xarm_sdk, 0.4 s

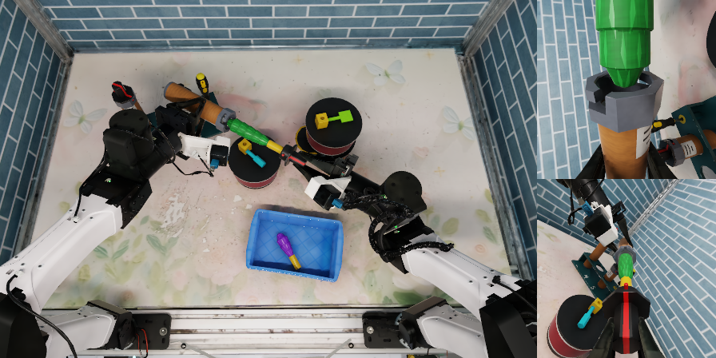R 297 -71 220, 52 85 2, 62 -40 67, 20. L 408 127 224, 82 -50 -29, -26 14 -96, 37. Camera 10 -12 845, 37 1 -93, 0 -100 -1
right.set_servo_cartesian([297.2, -70.5, 219.8, 88.0, -47.6, 150.1])
right.set_gripper_position(178)
left.set_servo_cartesian([407.6, 127.2, 224.0, -107.1, -1.1, -121.1])
left.set_gripper_position(330)

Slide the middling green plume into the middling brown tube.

right.set_servo_cartesian([302.1, -64.2, 219.3, 87.9, -47.6, 150.5])
right.set_gripper_position(74)
left.set_servo_cartesian([403.0, 120.4, 222.5, -107.4, -1.1, -121.6])
left.set_gripper_position(235)
